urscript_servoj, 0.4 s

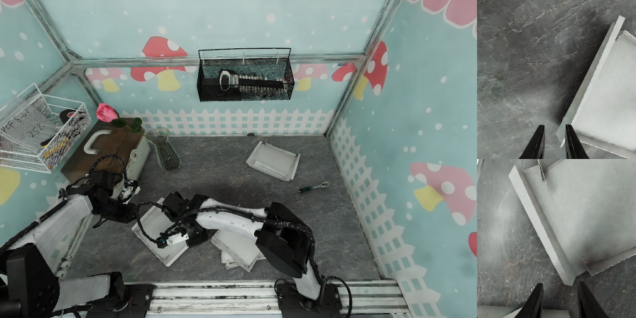R joints 64 115 88 -51 -6 -53, 174 84 69, 1 22 -97, 90 43 11, 34. L joints 9 78 49 -51 6 21, 249 324 73, 18 -9 -98, -21 -98 5, 18. Camera -53 -79 796, 62 0 -78, 0 -100 0
servoj([1.1252, 2.0027, 1.5310, -0.8937, -0.0964, -0.9179]) # right
rq_move(162) # right
servoj([0.1535, 1.3623, 0.8500, -0.8896, 0.1125, 0.3721]) # left
rq_move(205) # left

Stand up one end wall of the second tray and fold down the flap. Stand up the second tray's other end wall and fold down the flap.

servoj([1.1695, 1.9951, 1.5353, -0.8866, -0.1236, -1.1028]) # right
rq_move(159) # right
servoj([0.1210, 1.4353, 0.8952, -0.8212, 0.1702, 0.5923]) # left
rq_move(206) # left
